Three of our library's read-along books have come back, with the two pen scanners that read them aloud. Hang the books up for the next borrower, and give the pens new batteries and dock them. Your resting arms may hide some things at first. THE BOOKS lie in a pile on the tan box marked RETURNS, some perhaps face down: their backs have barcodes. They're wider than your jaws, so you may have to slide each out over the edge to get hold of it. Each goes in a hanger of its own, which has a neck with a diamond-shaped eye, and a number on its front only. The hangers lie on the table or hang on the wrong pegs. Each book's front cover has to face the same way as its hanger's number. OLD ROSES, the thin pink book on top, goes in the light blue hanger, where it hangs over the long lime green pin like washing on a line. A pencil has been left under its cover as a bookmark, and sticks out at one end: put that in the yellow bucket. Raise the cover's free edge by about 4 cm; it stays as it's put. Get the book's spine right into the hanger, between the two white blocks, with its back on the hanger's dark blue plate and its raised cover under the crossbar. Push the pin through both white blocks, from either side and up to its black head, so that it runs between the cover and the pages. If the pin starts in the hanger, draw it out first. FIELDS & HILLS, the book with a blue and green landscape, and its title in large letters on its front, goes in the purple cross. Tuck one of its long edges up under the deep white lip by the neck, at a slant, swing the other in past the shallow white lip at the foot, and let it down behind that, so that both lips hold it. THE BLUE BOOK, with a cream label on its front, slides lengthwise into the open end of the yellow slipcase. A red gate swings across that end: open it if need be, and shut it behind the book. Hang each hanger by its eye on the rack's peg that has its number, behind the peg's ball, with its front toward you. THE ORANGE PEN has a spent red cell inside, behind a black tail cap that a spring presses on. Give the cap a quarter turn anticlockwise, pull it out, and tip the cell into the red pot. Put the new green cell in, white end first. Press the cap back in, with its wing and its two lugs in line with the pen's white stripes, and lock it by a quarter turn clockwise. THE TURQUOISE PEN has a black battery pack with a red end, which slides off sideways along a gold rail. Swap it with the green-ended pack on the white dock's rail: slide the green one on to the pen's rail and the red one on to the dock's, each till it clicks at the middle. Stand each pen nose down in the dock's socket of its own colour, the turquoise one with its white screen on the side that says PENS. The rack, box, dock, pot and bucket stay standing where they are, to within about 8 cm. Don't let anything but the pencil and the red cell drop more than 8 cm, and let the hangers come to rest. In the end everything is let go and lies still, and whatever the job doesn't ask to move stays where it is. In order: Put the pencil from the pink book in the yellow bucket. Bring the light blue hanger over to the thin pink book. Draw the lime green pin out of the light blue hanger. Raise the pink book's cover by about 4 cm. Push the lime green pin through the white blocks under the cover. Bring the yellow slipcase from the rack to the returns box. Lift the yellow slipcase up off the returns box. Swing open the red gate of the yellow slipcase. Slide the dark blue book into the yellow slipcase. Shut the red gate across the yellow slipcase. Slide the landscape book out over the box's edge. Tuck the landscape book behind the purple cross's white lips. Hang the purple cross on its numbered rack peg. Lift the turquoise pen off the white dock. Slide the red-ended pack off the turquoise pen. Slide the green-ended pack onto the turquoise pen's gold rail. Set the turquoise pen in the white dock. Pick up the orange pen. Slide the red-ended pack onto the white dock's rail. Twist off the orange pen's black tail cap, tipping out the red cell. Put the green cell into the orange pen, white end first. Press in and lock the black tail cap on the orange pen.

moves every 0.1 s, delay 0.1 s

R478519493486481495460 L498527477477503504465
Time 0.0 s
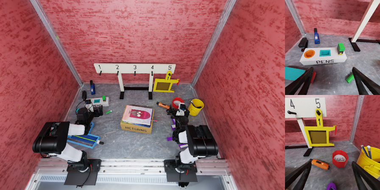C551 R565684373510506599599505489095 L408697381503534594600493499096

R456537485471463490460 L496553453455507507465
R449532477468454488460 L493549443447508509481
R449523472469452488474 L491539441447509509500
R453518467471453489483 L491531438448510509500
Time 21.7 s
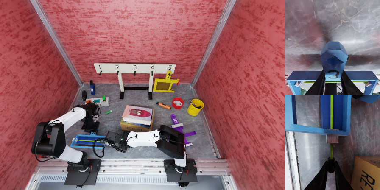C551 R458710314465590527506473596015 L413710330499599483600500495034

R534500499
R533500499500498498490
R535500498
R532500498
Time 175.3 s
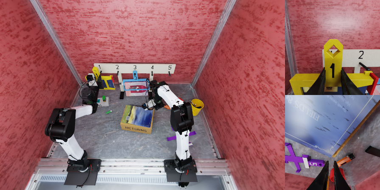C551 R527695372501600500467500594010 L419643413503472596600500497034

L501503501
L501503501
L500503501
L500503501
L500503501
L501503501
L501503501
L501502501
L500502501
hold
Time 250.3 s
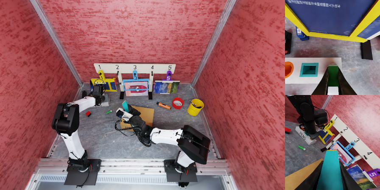C551 R474662356454507589566436539034 L417703406493576565599500511020

L502500499500500500481
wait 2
L498507494497500500490
L496513489493500500490
L497516486492500500490
L499518483491500501490
L499517481491500501490
L500517478492500501490
L499516475493500501490
L499515472493499501490
L498513471493499501490
L499510470493499501490
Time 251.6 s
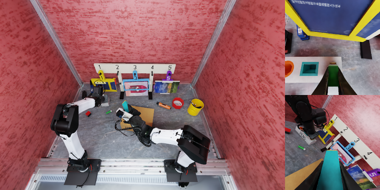C551 R474662356454507589566436539034 L417703405494574567599499510020

L500509470493499501490
L500508471494498501490
L499507474495498501490
L499506476495498501490
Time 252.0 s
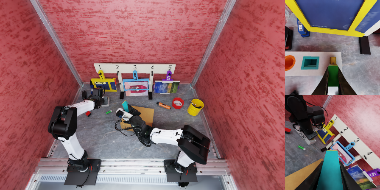C551 R474662356454507589566436539034 L418703400494574567600499510020

L499504479496498501490
L499503479496498501490
L499503481497498501490
L499502486497498501490
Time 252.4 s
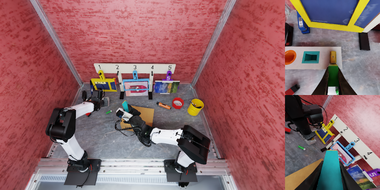C551 R474662356454507589566436539034 L418705396494575566600499510020

L498495493
L498495494
L498495494
L498495494
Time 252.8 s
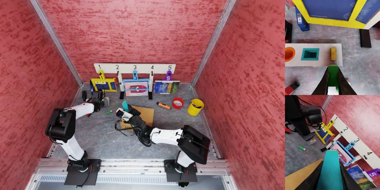C551 R474662356454507589566436539034 L418705394494576565600500510020

L498495495
L498496497
L498498499
hold
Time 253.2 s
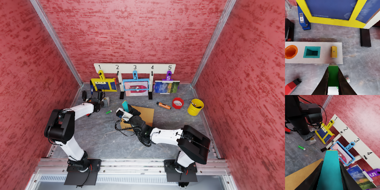C551 R474662356454507589566436539034 L418704393493576564599500511020

hold
hold
hold
R494501497492490514490 L521491479491502482490
R490501495484482528490 L541482457480504465490
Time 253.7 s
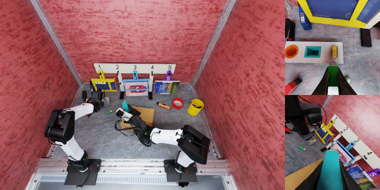C551 R473662356454507588566436540034 L418704392493577564599500512020

R491500496479478537490 L553464447477505456490
R493495497478478541490 L557450449478505453490
R494491496478478541490 L556445451478505453490
R494489494478477541490 L554446449476505454490
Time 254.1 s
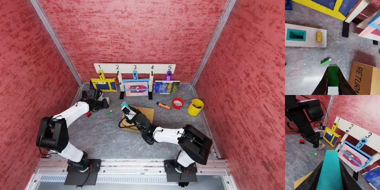C551 R473664357438507579573466560034 L431692380524582551594466510020

R496488494478477540490 L550445449474505455490
R497489494477476539490 L549441449474505455490
R499495497476478536490 L546437450474506456490
R501500499475479532490 L545433450474507456490
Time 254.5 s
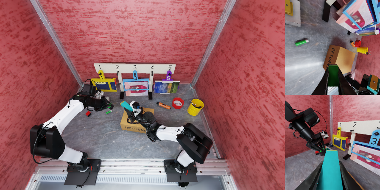C551 R474661357425496566565508575033 L445676367558574534574435518020

R503503501476481529490 L541431455476507458490
R505504503476482528490 L538431459478508460490
R502503501483486520490 L532454481484507471490
R500501499489491513490 L527476502491505481490
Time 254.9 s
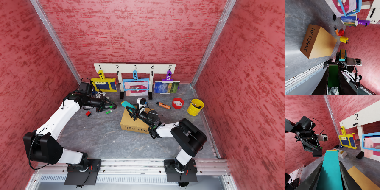C551 R476663359418488556547542578033 L455659356582554519548418530020

R498498496495494507490 L520493511494504489490
R499500498498497504490 L515501513496504493490
R499504500 L510498510498503494490
R500505501 L508493506500503495490
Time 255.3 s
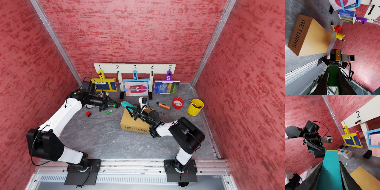C551 R476661358416484552538550578033 L459659357586549514542417536020

R500507502 L507490504501503495490
R500506502 L506490503501503495490
R501504502 L506491503501503495490
R501502501 L505492503501503495490
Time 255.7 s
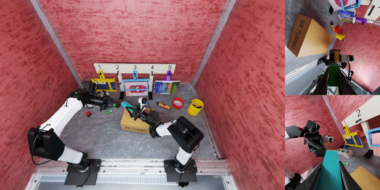C551 R475662358416484551537551578033 L460658358586549514541416536020

L505494502501503496490
L504497501500502497490
L502498500
hold
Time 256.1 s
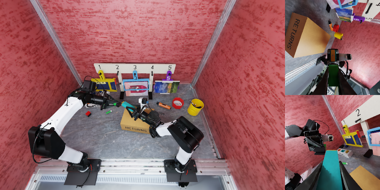C551 R476662358416484551537551577034 L461657358588546513539415535020

hold
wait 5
L499502501500501500490
L499503502499502500490
L499504503
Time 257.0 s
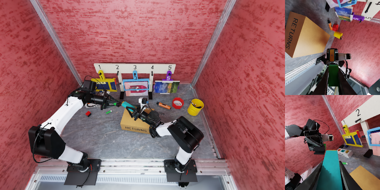C551 R476663358416484551537551577034 L461656359589545512539414535020

L500503503
L500503501
L501502500
L501502500
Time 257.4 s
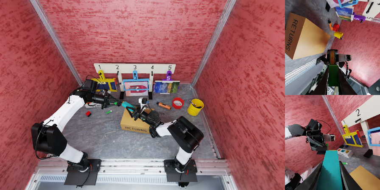C551 R476663358416484551537551577034 L462657360589545510539415535020

L501502501
L500502502
L500502502
L501501501
hold
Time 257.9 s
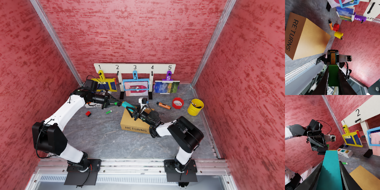C551 R476663358416484551537551577034 L462658360589545510539415536020

L502500500
L503501500
L503501500
L503501501
